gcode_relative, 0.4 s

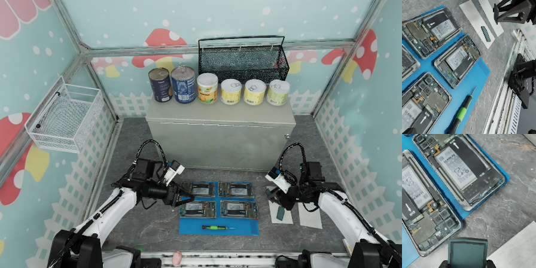R 247 -219 97, 28 55 -79, 76 -63 -17, 26. L 223 111 154, 5 -89 -45, -60 -39 70, 77. Camera -91 35 908, 62 3 -78, 2 -100 -3

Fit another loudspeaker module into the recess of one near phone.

T1 G91 G1 X-4.6 Y43.9 Z11.0 A7.8 B-6.4 C3.6 S22.2
T2 G91 G1 X4.9 Y-7.6 Z2.2 A-4.9 B7.8 C-0.2 S77.6
